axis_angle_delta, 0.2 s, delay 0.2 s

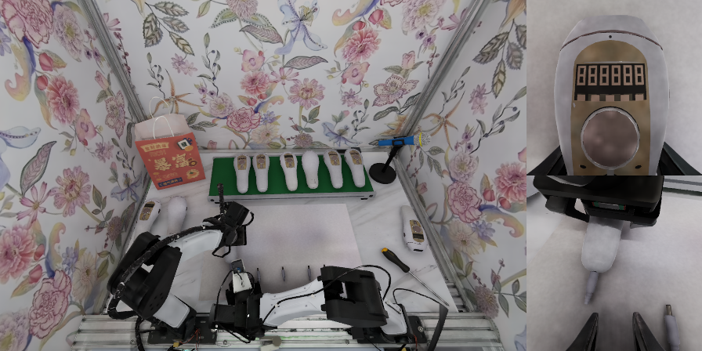R 142 139 33, 81 20 -55, 25 -97 2, 32. L 291 186 25, 42 4 -90, 8 -100 -1, 69. Camera -136 62 875, 64 1 -76, 0 -100 -1

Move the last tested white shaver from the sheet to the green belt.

right position: 0.0 -0.1 -0.1; rotation: -0.34 -0.89 -0.32 0.5; gripper: 3.3
left position: 0.2 -0.1 0.1; rotation: -0.97 -0.21 -0.12 0.6; gripper: 3.4
